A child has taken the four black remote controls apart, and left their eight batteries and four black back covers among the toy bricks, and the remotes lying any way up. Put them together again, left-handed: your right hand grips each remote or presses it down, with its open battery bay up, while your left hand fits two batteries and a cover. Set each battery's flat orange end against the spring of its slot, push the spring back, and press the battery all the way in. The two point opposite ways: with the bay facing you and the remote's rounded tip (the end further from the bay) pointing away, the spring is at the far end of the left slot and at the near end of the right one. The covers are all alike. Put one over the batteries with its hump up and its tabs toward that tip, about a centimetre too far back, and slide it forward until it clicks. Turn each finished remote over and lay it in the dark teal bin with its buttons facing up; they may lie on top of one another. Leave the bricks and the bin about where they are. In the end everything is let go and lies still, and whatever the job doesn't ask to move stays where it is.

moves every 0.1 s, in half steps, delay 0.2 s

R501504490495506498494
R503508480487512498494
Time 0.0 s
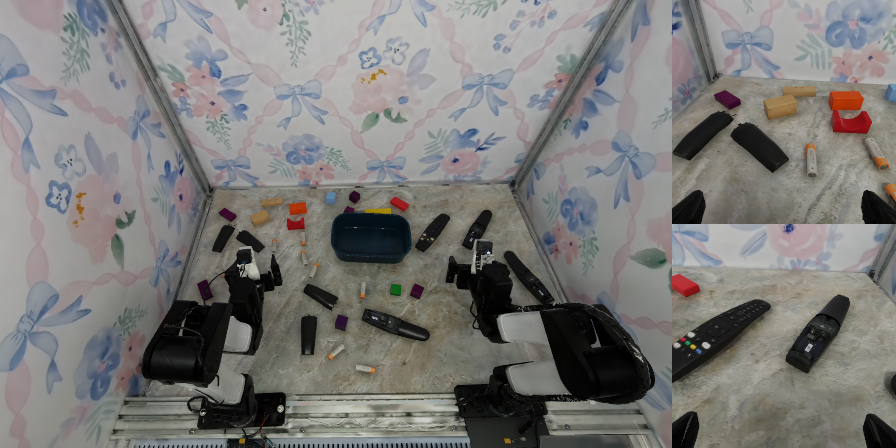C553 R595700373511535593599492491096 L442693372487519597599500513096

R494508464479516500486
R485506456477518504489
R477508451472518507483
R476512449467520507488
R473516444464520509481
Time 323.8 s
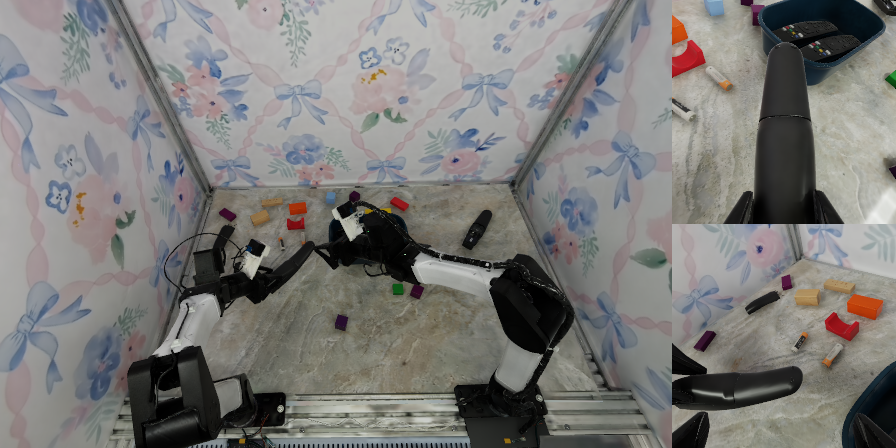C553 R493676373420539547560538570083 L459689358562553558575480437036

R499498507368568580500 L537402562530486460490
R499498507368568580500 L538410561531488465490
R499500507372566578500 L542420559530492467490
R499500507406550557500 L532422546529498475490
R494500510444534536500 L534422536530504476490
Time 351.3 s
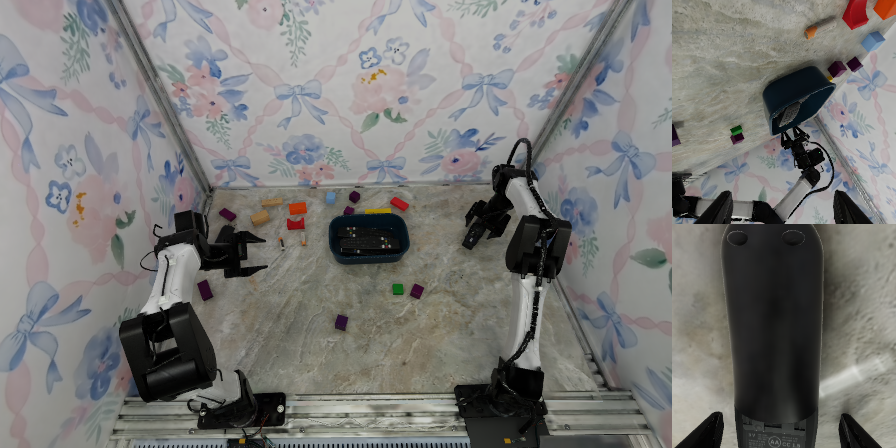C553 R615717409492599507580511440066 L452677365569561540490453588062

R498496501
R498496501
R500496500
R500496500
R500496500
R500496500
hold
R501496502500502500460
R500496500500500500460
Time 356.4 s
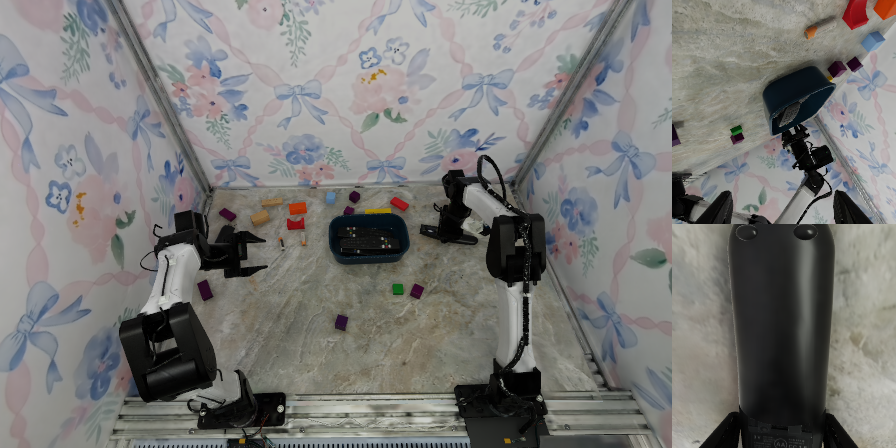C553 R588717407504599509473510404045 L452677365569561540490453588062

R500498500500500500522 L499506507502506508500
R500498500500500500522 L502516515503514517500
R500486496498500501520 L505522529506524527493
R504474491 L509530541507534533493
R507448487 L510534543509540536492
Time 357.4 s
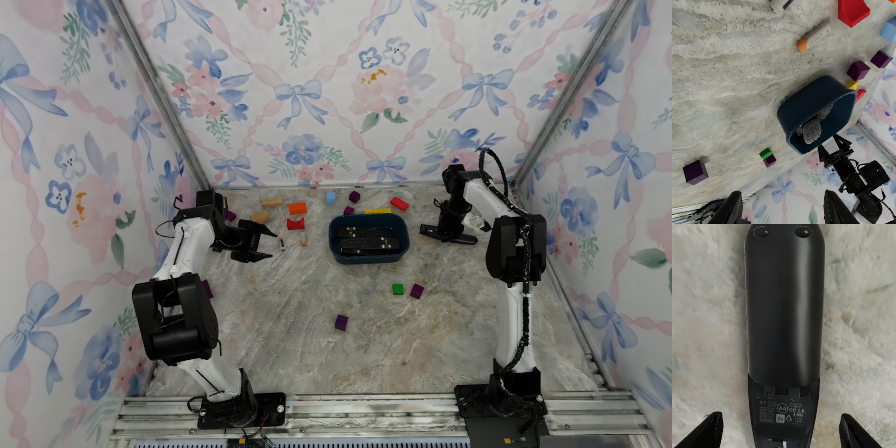C553 R587710407504599510473511404066 L456681375562573528525448582049

R524428477506488531500 L507532528506536531500
R532430480512484542500 L511534537508542535494
R534428483516480549500 L513540536509544536500
R530434488519476551500 L509540536507544537493
R527440492523474554500 L506540536508544539495
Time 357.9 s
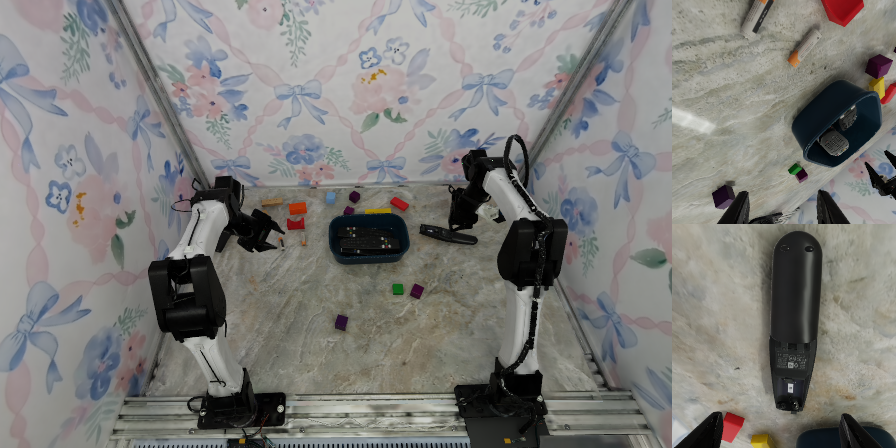C553 R591696406489598515474512404066 L459684382554582519551450570041

R530452488523472554500 L505540538508546539494
R533456489524472555500 L504542537508546539500
R535460485527472556500 L506542536506546540500
R535466481525472557500 L505544534505546538500
R532486480525472557500 L504544537504546541500
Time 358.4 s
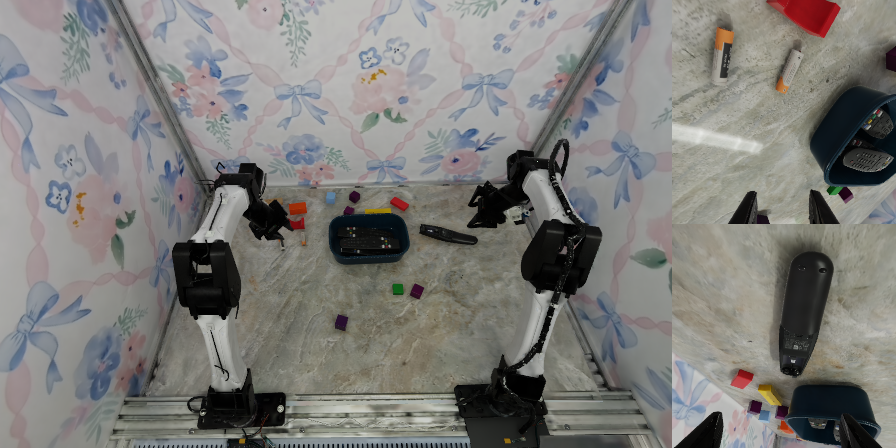C553 R601689404460589523479515403066 L463689391540591513577459550032

R530504479521472559500 L502548540505546543500
R525526484521474559500 L501554547505542543500
R522534486524476560500 L501562552503538542500
R510542490522480552500 L501566547501526531500
R501544497522486543500 L501568534499518519500
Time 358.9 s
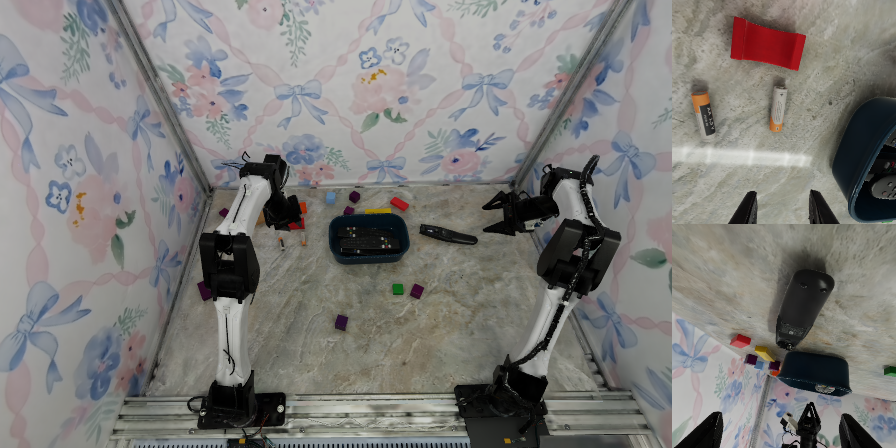C553 R610691401432569525485521403066 L468694401523597511594475524032

R496522500517492530500 L495552512495510512500
R495500503551472509500 L499540507497506506500
R497488502585452492500 L502532508497506504500
R500490500613434481500 L499530507
R500492500625426474500 L498530508
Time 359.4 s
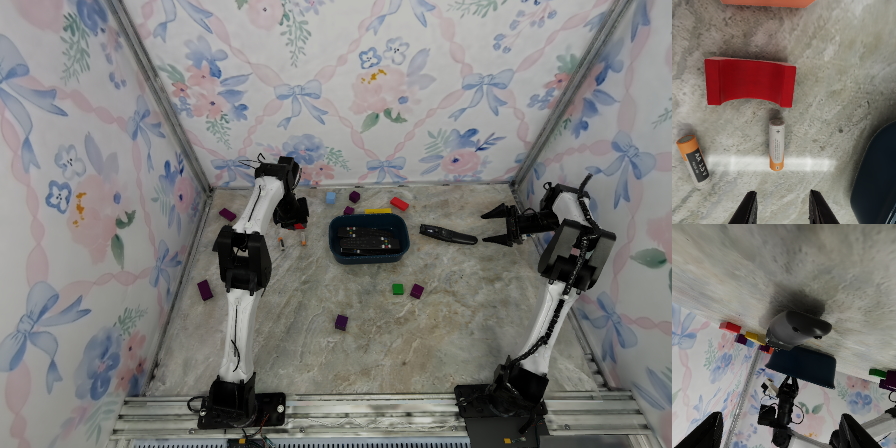C553 R611699400420555525495535406066 L470701406516598510597482516032

R503492501632422470500 L498526505
R503494501637420470500 L498522505
R503494501638420469500 L498520505
R501496502640418468500 L498520505
R501496502640418468500 L498518505
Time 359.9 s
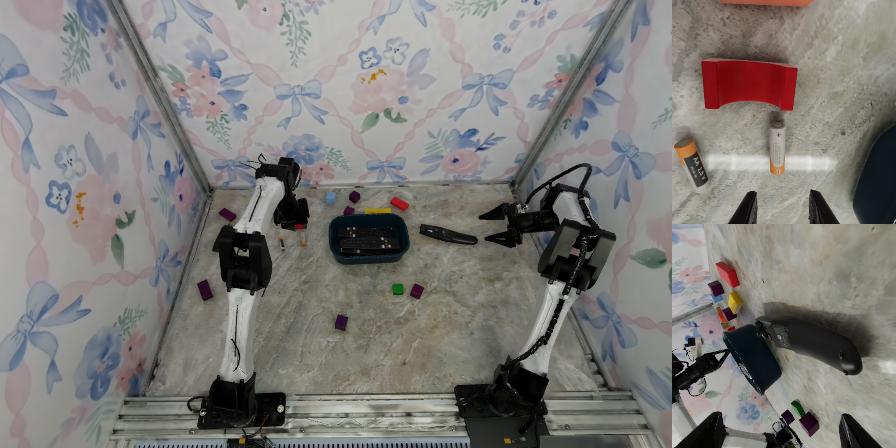C553 R611698399419553526542582462066 L470703406516598509597482515032

R502494503640418468500 L498514505
R502494503640418468500 L497506504
R500494504640418468500
R499494503640418468500 L499496503
R499492503640418468500
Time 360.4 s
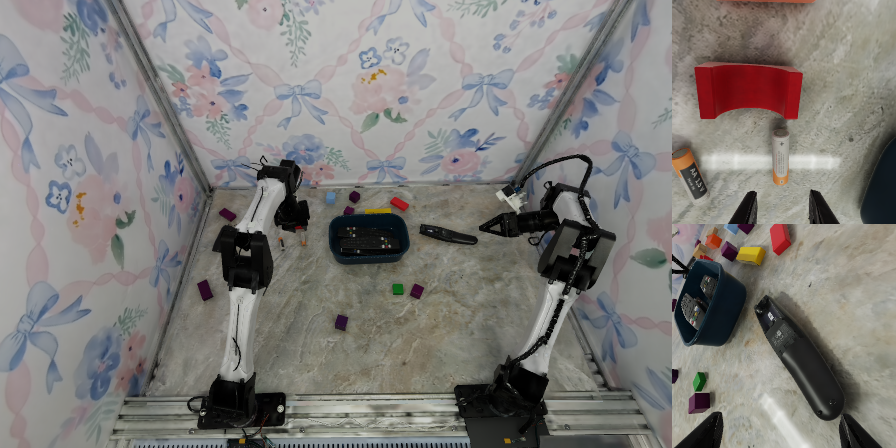C553 R612699399419552525557562555066 L470706406515599508598484514032

R496506505603440479500
R492516507566464491500
R490524506535482501500
R487522505518492508500
R488516507510498510500
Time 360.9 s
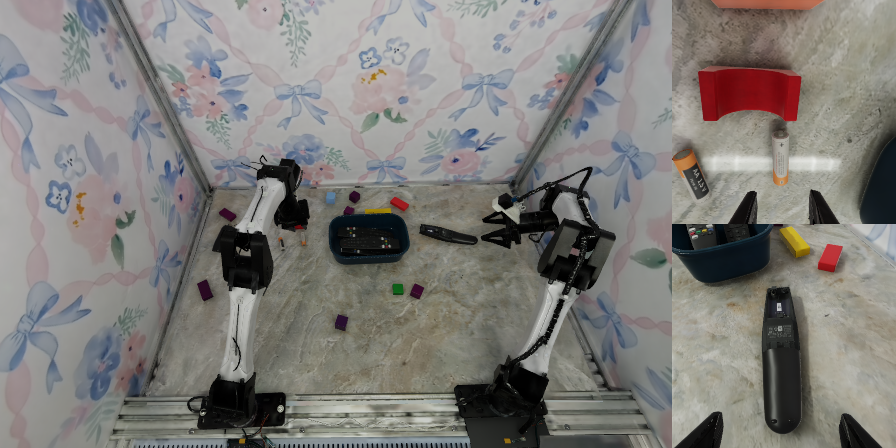C553 R612701399418552525531503595066 L470705407515598509598484514032

R488514507504500511500
R489510504502502512500
R490510503500502512500
R490514499497502511500
R492512498497502511500
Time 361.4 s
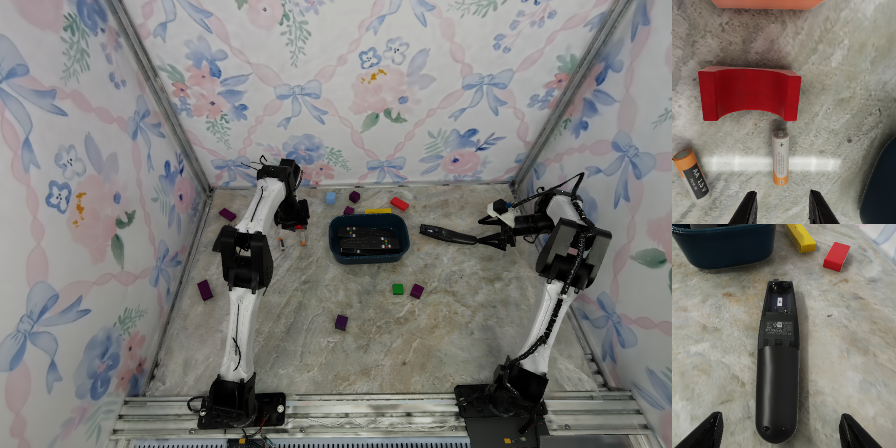C553 R610705400418552525527496596066 L470705407515598509598484514032

R494508497494502510500
R494504497494502510500
R496502497495502512500
R496502497495504512500
R496502497494504510500
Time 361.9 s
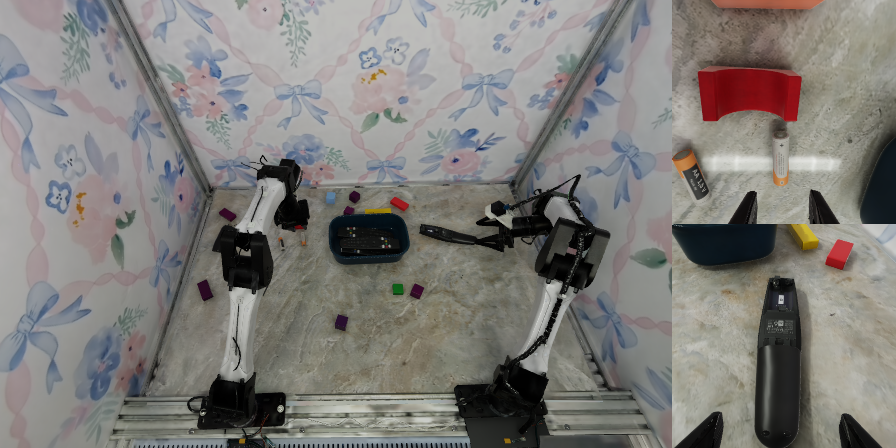C553 R609706400418552525526495596066 L470705407515598509598484514032

R496502497494504510500
R498502497494502510500
R498500497495502507500
R501496497
R501490502
R501490502
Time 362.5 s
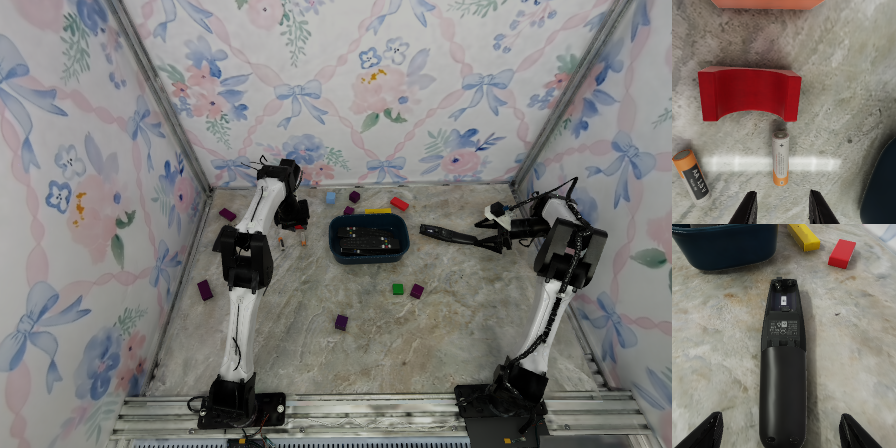C553 R608708400416549524527500596066 L470705407515598509598484514032

R502492503
R504492503
R504492503
R501496502
hold
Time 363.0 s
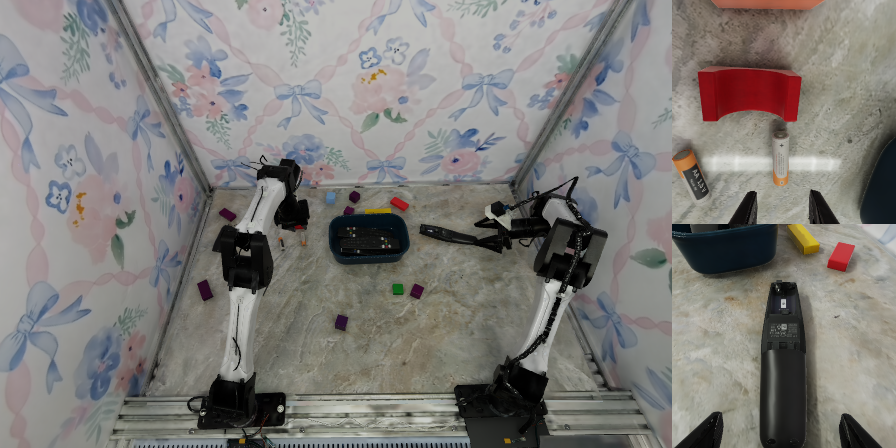C553 R608707400416549524528500596066 L470705407515598509598484514032

hold
R495510503503500498500
R488522507
R490522506
R486524508
R484522509
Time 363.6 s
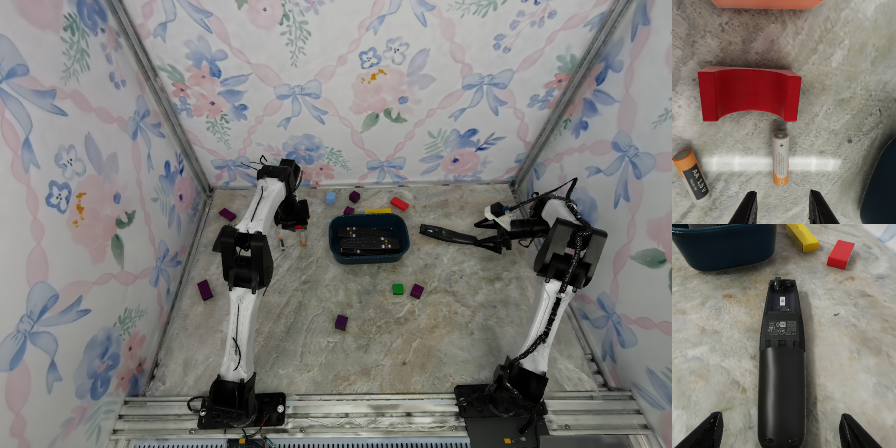C553 R608709400416549525528499596066 L470705407515598509598484514032

R482526508
R486518508
R488516507
R487518505
R486522503
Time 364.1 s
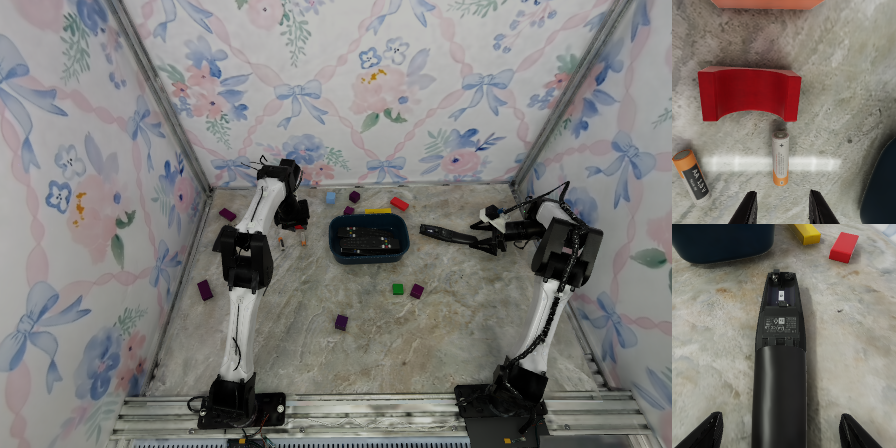C553 R607712401417550525528498596066 L470705407515598509598484514032

R483522503
R484522504
R488518502
R490512503
R492510502
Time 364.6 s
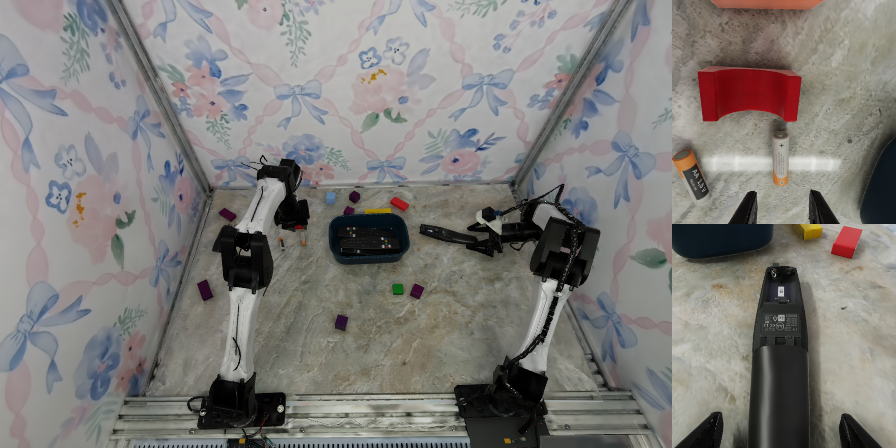C553 R605715401417550525528498596066 L470705407515598509598484514032

R493508499
R493508499
R492508498
R493506499
R494504501
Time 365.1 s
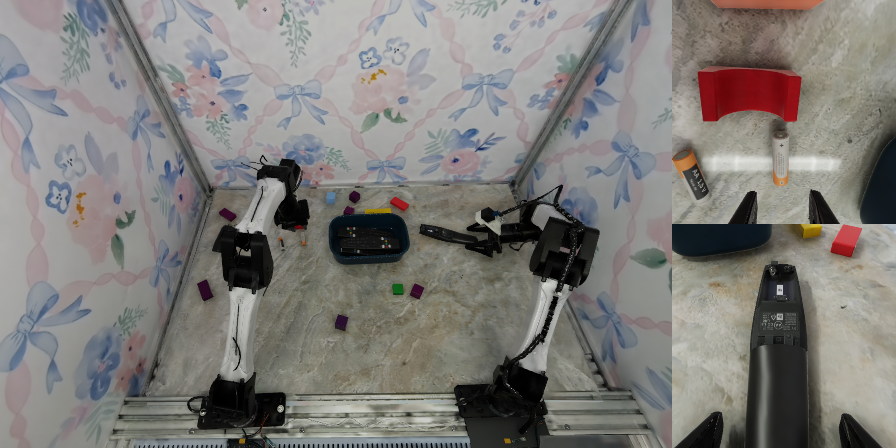C553 R605716402417550525528498596066 L470705407515598509598484514032

hold
hold
hold
hold
hold
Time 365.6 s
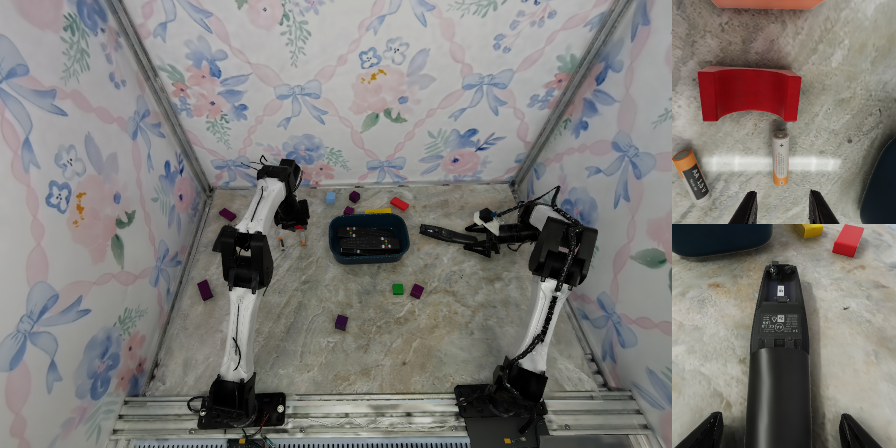C553 R604716402417549525528498596066 L470705407515598509598484514032

R502502499
R502504499
R502504499500500500460
R502504499500500500460
R502504499500500500460
R502504499500500500462
R502504499500500500461
R502504499500500500461
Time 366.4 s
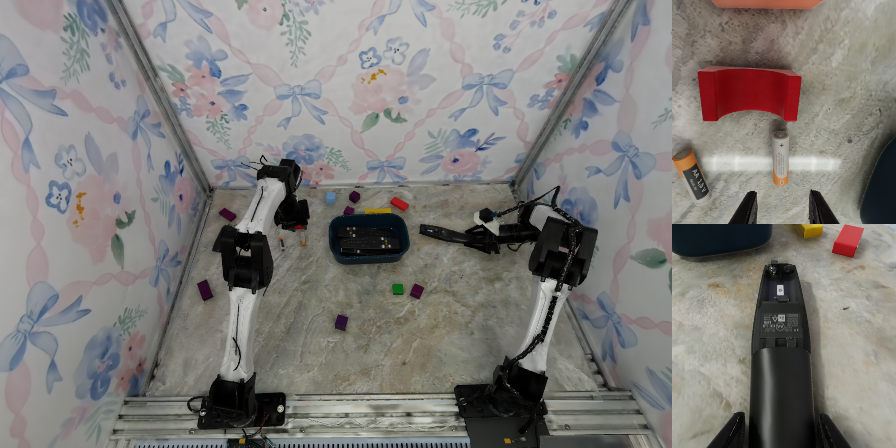C553 R604716402417549525528498596039 L470705407515598508598484514032

R501486497
R498468497
R490428490498502501490
R481388483
R468348475502506499490
R455328468504508500490
R437334457503510501490
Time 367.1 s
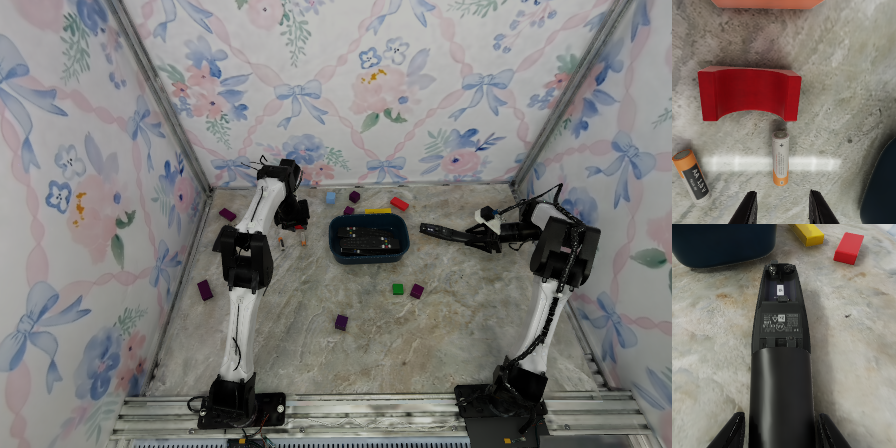C553 R603708400417549526529499596039 L470705407515598508598484514032

R431352454503512501490
R423376449500514500490
R420388446502516499490
R426410454503516498490
R433428462504516495490
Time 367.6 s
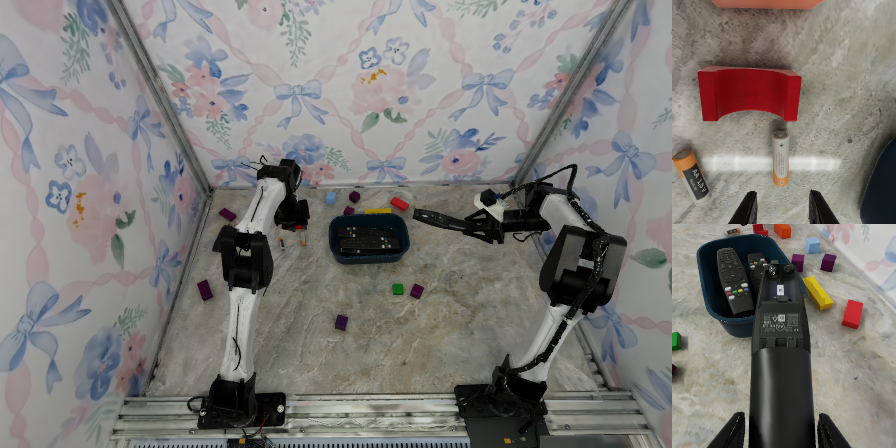C553 R588681388419550530534499594039 L470705407515598508598484514032

R442444470505516493490
R445460471505518493490
R442466470507520492490
R443466472510522492490
R442468477512522493490
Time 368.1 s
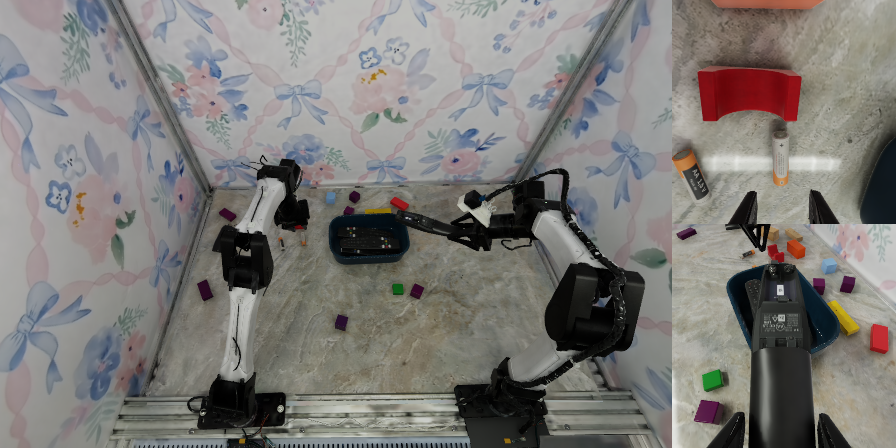C553 R574673377421552533539501592039 L470705407515598508598484514032

R444474481513524495490
R443478484516524496490
R444484485517526497490
R444486490520526498490
R443486493522528502490
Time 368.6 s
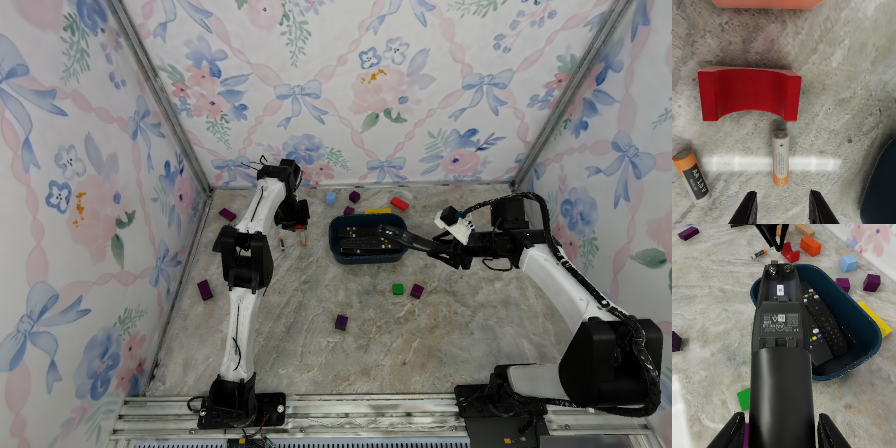C553 R559673365425555537545501589039 L470705407515598508598484514032

R446490498523528503490
R448492501524528505490
R447492504525528509490
R465478519525524509490
R466478521527522512490
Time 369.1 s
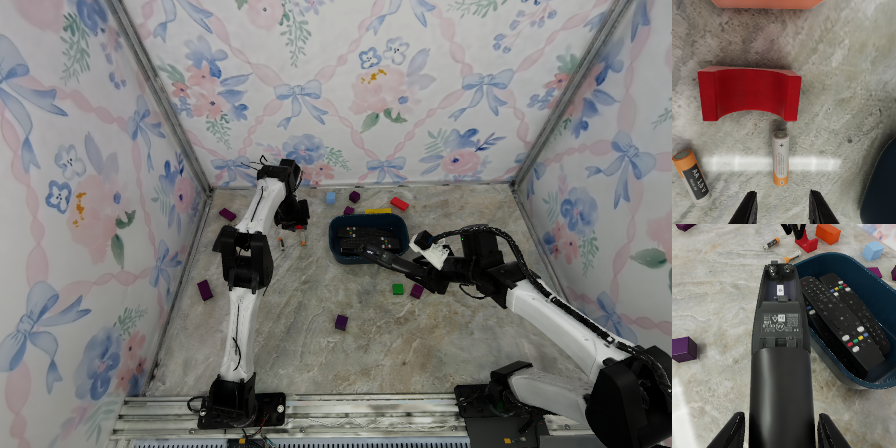C553 R546681353430558541550500587039 L470705407515598508598484514032

R462480521528522514490
R449494508527518515490
R457482513525516516490
R460482522526518518490
R455490523526516518490
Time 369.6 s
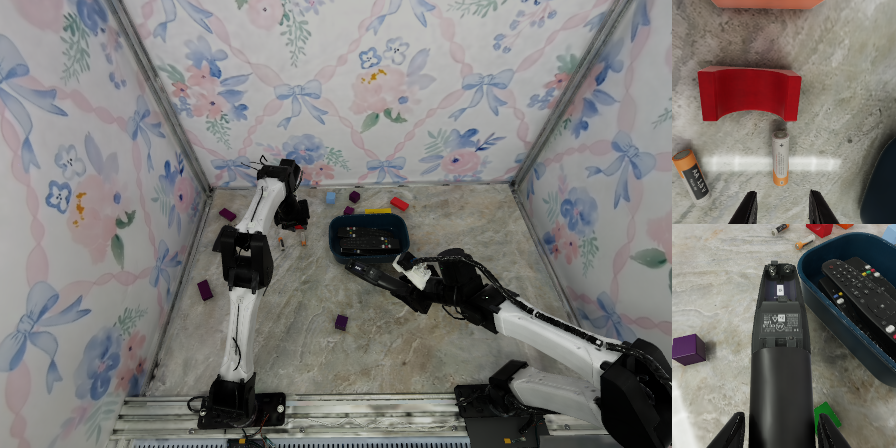C553 R538691346432559543553500585039 L470705407515598508598484514032

R449508510524512519490
R459494516521512518490
R460490522523512521490
R455486525524512523490
R455486523524510523490
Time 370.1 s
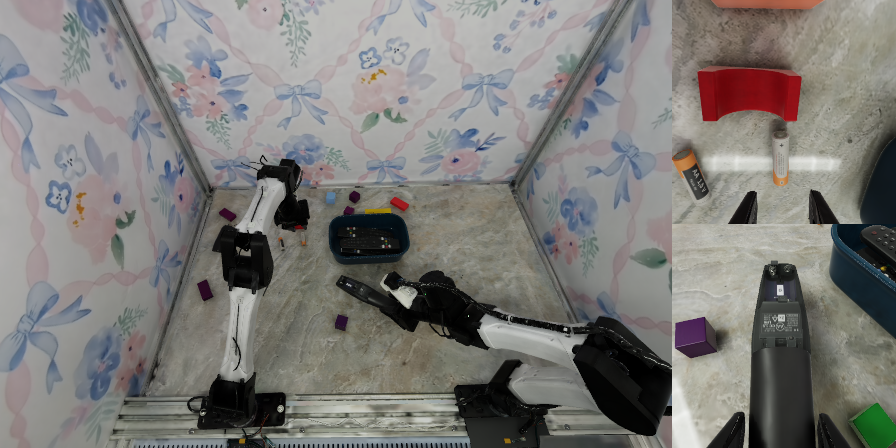C553 R532703341433560543554500584039 L470705407515598508598484514032

R462490519521508521490
R464482527522508522490
R467466532523508524490
R472466532522508522490
R475464530521508521490
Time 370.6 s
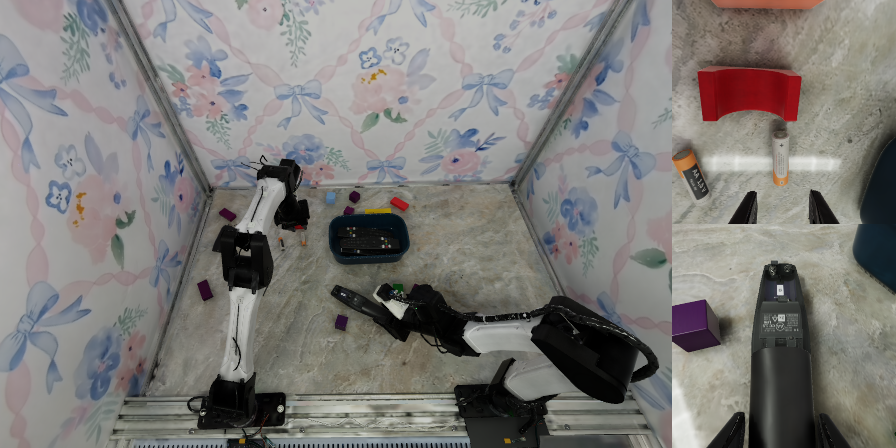C553 R527713338432560543553500585039 L470705407515598508598484514032

R476470527520508519490
R478470526519508517490
R482476526518508515490
R486482524515508515490
R489488525514508513490
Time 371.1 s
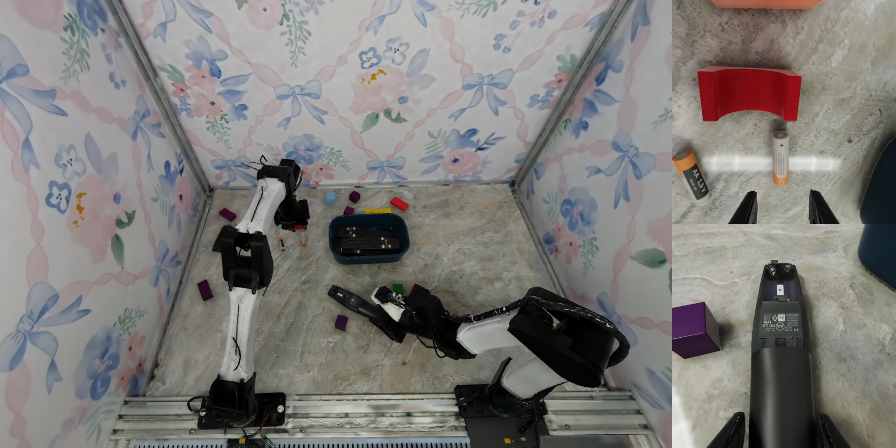C553 R526714338430556544553500585039 L470705407515598508598484514032

R489490522513508511490
R493490520512508509490
R494494517508506507490
R493496516507506505490
R492500514506504506490
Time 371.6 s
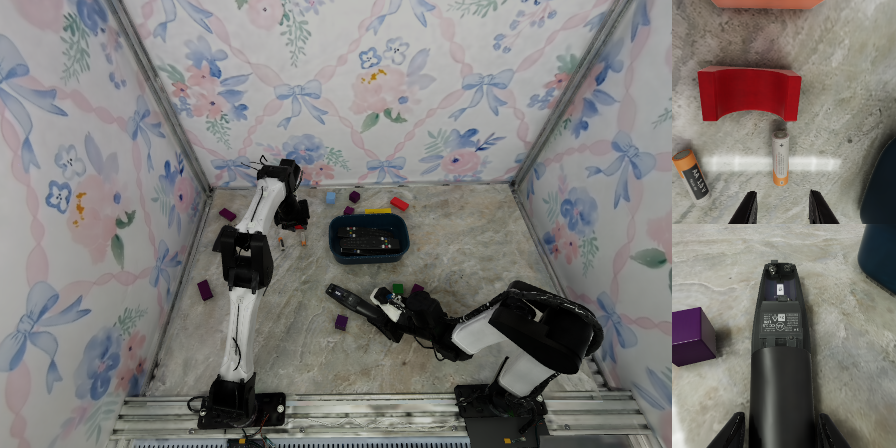C553 R524716339428552546553500585039 L470705407515598508598484514032

R493502513505504504490
R495500512504504503490
R497498511
R499498510
R499498510
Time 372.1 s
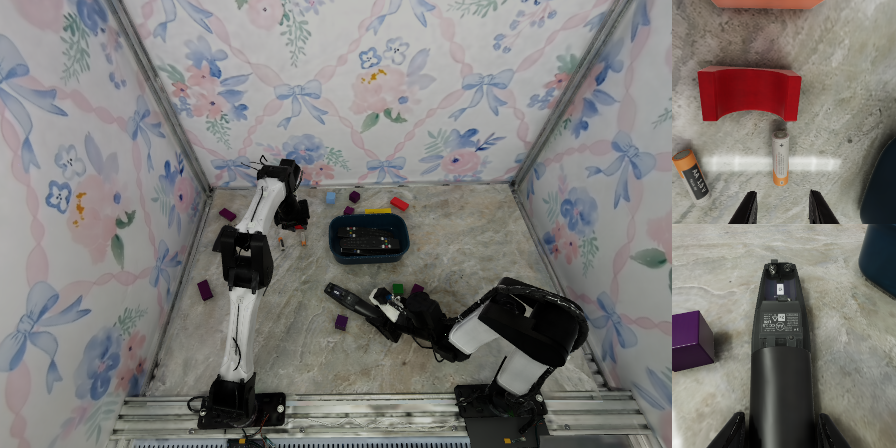C553 R523716340427550546553499585039 L470705407515598508598484514032

R499498510
R499498510
R499498510
R498498508
R499498507
R500498504
R502498503
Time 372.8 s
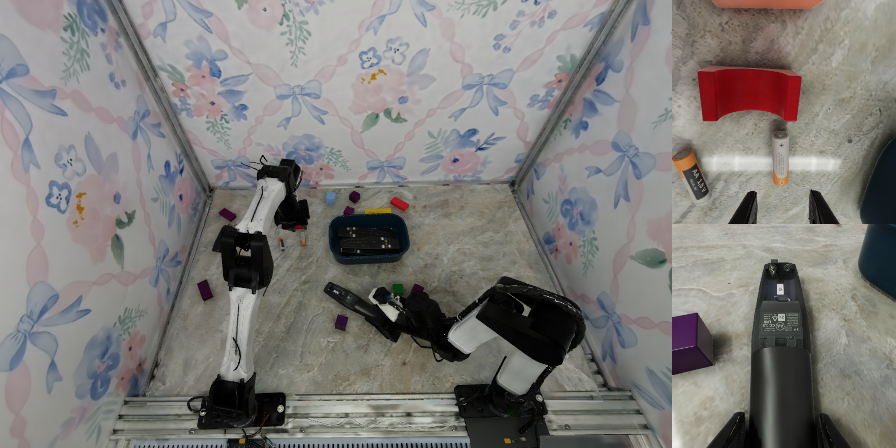C553 R523716340427550547553499585039 L470705407515598508598484514032

R502498503
R502498503
R502498503
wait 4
L502518499497498499500
L503532498494498501500
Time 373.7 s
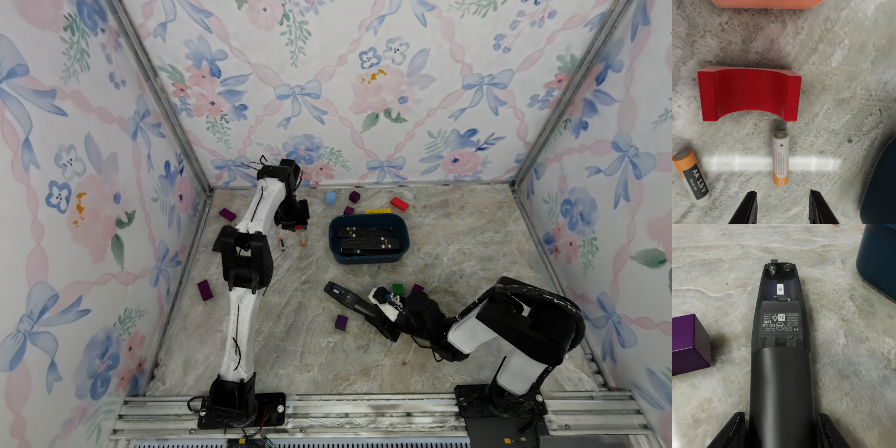C553 R523716341427550547554499584039 L470705407515598508598484514032

L504544500494498501500
L503540498494498501500
L504534500496498500500
L504528503496498500500
L504528503
L503530501
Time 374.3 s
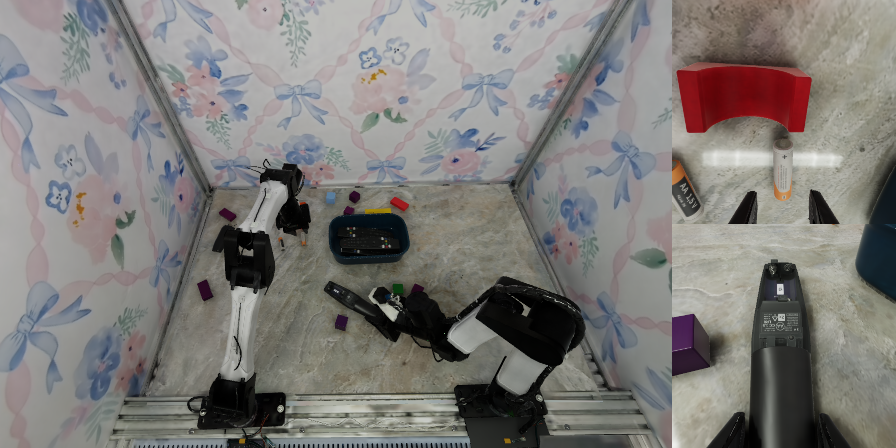C553 R523716341427550547554499584039 L470710406515599505598485515032

L504524500496500500500
L504522500
L503522501497498502500
L502516499
L502512499
